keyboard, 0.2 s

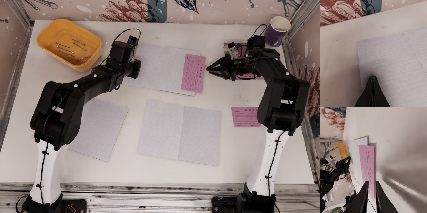R 231 825 517, -77 59 22, 58 80 -12, 13. L -78 837 552, 27 69 67, 93 0 -37, 0. Camera 854, 3 92 40, 100 -3 0

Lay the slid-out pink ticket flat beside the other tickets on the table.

R> r1 L> a1
